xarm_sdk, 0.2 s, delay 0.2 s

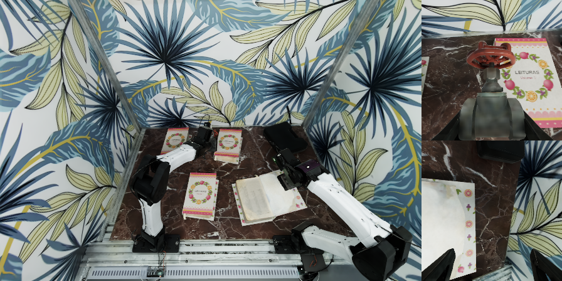R 227 -312 194, 43 -47 -77, 17 -79 58, 90. L 473 71 129, 71 -24 -67, -21 -97 13, 58. Camera -140 45 879, 64 3 -77, 1 -100 -3
right.set_servo_cartesian([226.8, -312.4, 193.9, 142.9, -15.3, 23.7])
right.set_gripper_position(829)
left.set_servo_cartesian([473.2, 71.4, 129.5, 169.1, -47.3, -4.2])
left.set_gripper_position(533)

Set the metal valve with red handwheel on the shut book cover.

right.set_servo_cartesian([226.8, -312.3, 193.9, 142.9, -15.3, 23.7])
left.set_servo_cartesian([490.6, 128.2, 170.9, 162.4, -53.2, 7.1])
left.set_gripper_position(162)
